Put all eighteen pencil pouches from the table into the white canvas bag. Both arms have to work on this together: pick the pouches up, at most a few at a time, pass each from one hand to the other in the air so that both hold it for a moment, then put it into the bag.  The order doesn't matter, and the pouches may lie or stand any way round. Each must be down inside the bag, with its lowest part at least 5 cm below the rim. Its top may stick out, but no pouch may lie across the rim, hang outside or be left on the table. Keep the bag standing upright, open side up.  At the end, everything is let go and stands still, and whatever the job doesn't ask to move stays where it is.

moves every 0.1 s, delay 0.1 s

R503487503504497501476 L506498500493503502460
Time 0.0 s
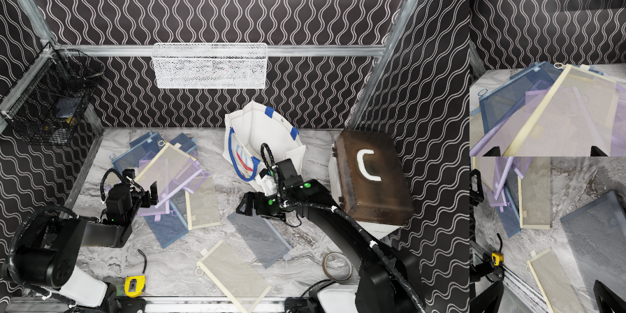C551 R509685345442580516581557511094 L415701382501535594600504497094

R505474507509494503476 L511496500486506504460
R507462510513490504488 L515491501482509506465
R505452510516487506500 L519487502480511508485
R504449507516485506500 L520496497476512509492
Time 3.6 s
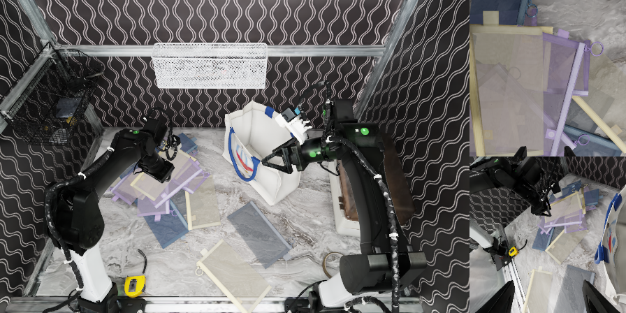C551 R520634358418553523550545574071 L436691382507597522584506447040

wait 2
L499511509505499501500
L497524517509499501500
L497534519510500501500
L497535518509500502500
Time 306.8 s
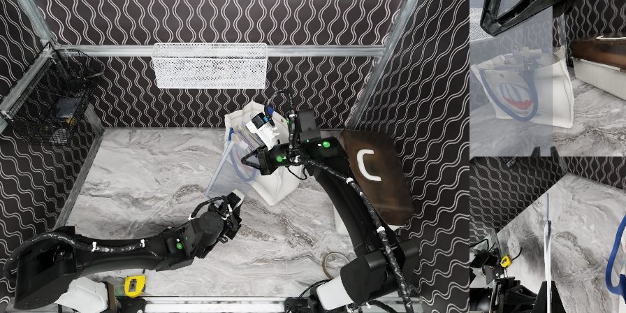C551 R504644364419553526552543574003 L501674347554526580579518441011

R496504501 L501502499
R497503501
R497502500
R498501500
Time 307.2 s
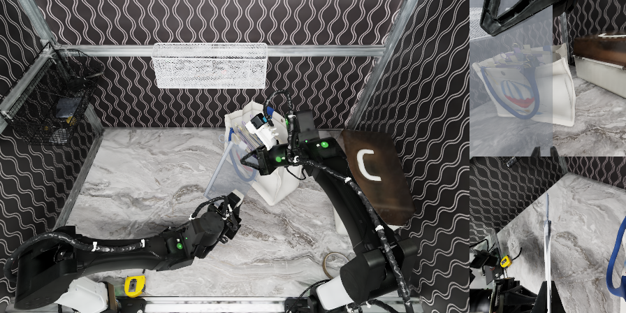C551 R503645364419553526552543574003 L500675347553527580579518442011

L502499499
L502498499
L502499499
L502499499
L502498499501502499523
L502499499501502499523
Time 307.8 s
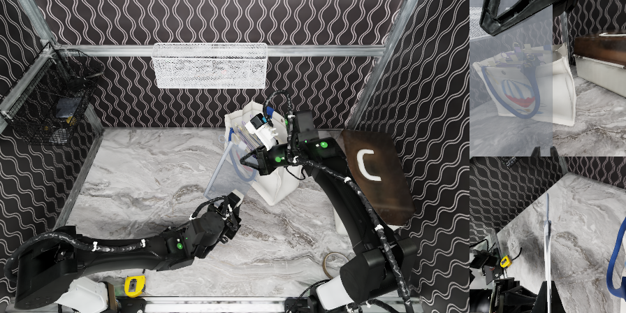C551 R503645364419553526552543574003 L500675347553527580579518442013

L501499499501501499518
R503500499 L497501501
R504499499 L495504502
R504499499 L495504502500498502500
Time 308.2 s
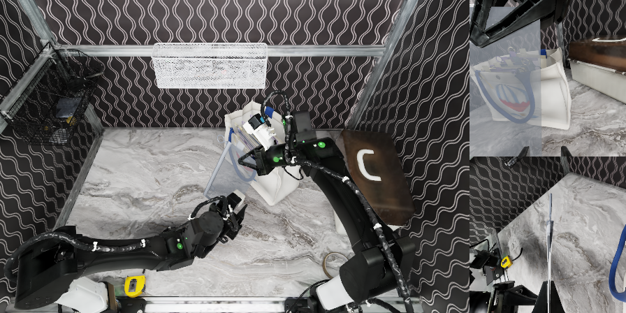C551 R502646364419553525551544574002 L502674347556526578577517439033

R505485501503502498499 L487501491500498502500
R506472503505504498499 L480498480499498502500
R507459505509506497499 L468494479498498502540
R509453509511509496499 L460487484496497501540
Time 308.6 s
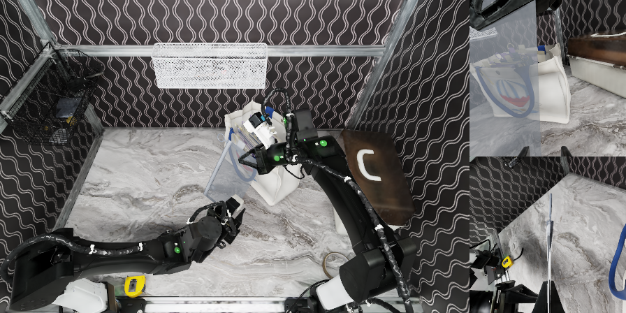C551 R502642364419552526551542575002 L500675343556527578576519438043

R510457509510510495499 L454490496494495501540
R510461509509511494499 L452498502491495504522
R509464509508511494499 L450507507489496506512
R509465509508511493499 L451511506487497507500
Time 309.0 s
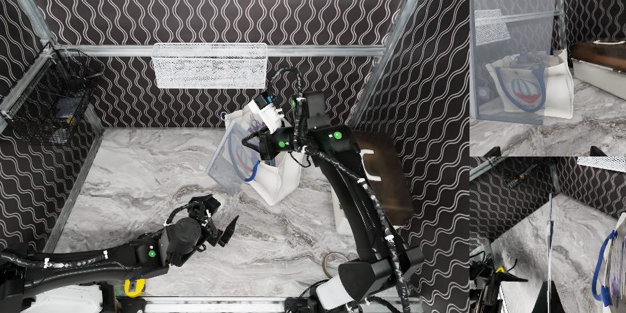C551 R504626366422549539557532576002 L488668341555528579578515440093

R512465511509511493499 L453513503487499507500
R515465513509512493499 L455513501486500507500
R519469516510512493499 L455514500486500507500
R522472519511513493499 L455514500486500507500
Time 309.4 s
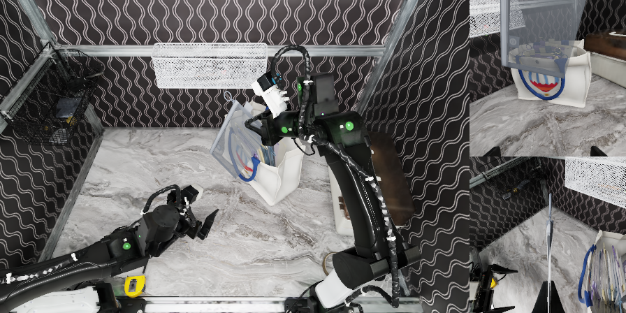C551 R506613369427546550564522574002 L473667344551536578580512442094

R527478524511513493499 L456512499486501507500
R531481528511512493499 L457509498486502506500
R534486533511512493499 L459504497487503505500
R534490533510511493499 L461499496488503504500
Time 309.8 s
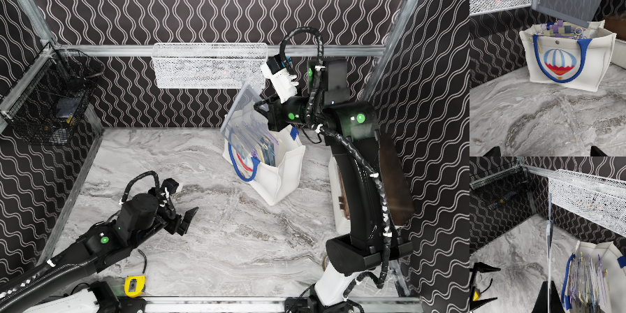C551 R512604376434543561572512569002 L458670347546548575582509444094

R534495533510510493499 L476496494492504503500
R534496533511509493499 L490497491494505502500
R534496534512508494499 L499499490496505501500
R533495536513508494499 L500497492498504500500
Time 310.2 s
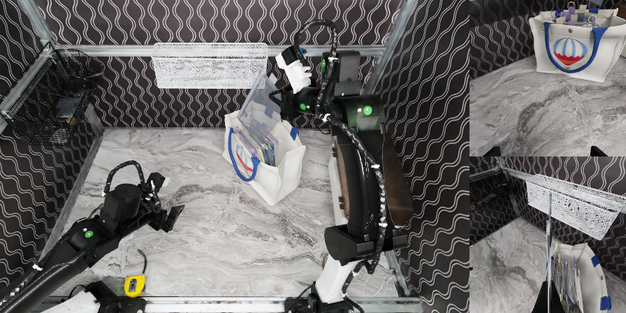C551 R522604385441541570578505563002 L450670348544555571582508443094

R530496535512507495499 L499494495
R525496533512505495499 L498493496
R521496528511504496499 L498492497
R513494519509502496499 L498493499
